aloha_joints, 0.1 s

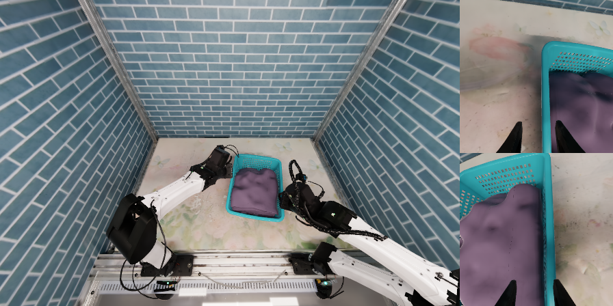R joints 41 53 42 -43 21 49, 227 -184 167, 65 10 -75, -16 -95 -26, 37. L joints -35 93 66 -20 -6 -29, 375 64 161, 62 -31 -72, -16 -95 27, 37. Camera -56 60 799, 64 -1 -77, -1 -100 1
[-0.604, 1.616, 1.157, -0.354, -0.100, -0.500, 0.39, 0.723, 0.918, 0.736, -0.749, 0.368, 0.859, 0.39]

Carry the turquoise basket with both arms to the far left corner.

[-0.628, 1.655, 1.174, -0.331, -0.111, -0.510, 0.39, 0.693, 0.883, 0.698, -0.738, 0.359, 0.847, 0.39]
